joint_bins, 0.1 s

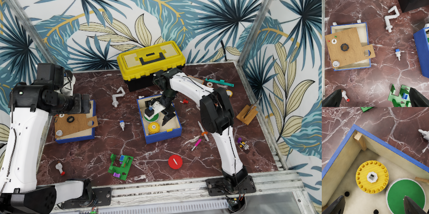R joints 31 128 110 -76 -29 -101, 312 -16 94, -32 39 -86, 76 65 1, 81. L joints -5 73 92 -80 -2 -5, 272 285 299, 46 -1 -89, -1 -100 1, 94. Camera -139 -7 882, 55 -3 -84, -8 -100 -1

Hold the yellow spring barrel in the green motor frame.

128 128 128 128 128 128 218 128 128 128 128 128 128 255
